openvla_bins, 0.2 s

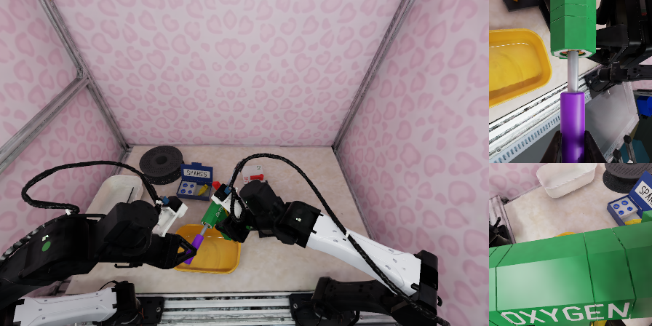R -62 170 621, -74 22 64, 45 -55 71, 45. L -134 213 512, 63 35 69, 76 -14 -63, 20. Camera 828, 3 -66 -75

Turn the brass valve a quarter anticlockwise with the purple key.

123 125 127 137 110 145 0 128 127 126 119 147 115 0
